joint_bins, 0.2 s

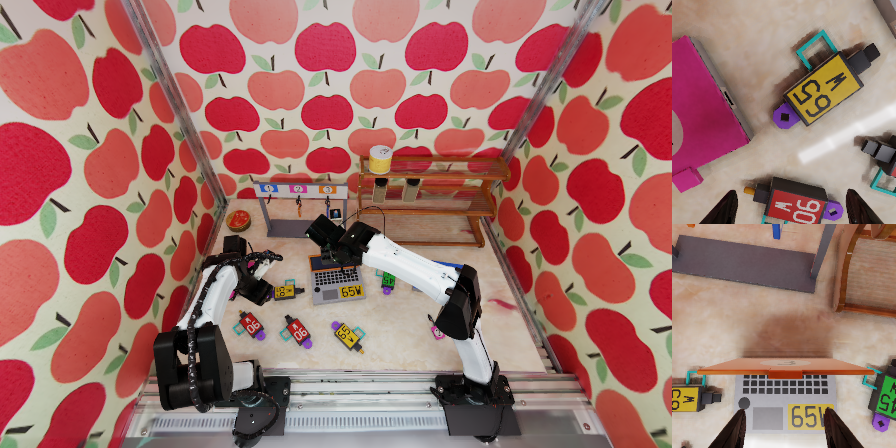R joints 56 122 120 -64 26 43, 340 70 200, 58 7 -81, 12 -99 0, 52. L joints 8 77 53 -56 8 37, 254 315 101, 20 -11 -97, -49 -87 0, 69. Camera -131 77 889, 64 0 -77, -1 -100 0

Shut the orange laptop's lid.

126 132 128 132 127 127 137 128 128 128 128 128 128 188
